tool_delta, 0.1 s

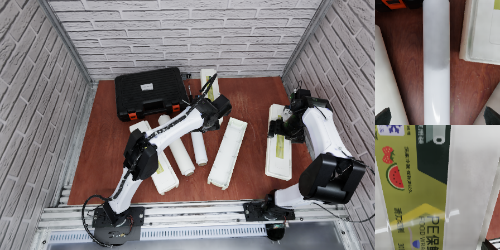R 400 733 377, 1 100 5, 97 0 -25, 88. L 61 742 442, -8 91 40, 99 2 15, 97. Camera 878, 1 86 51, 100 -1 0

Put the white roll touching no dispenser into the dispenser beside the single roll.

R500500500500500500459 L496498522500499500498
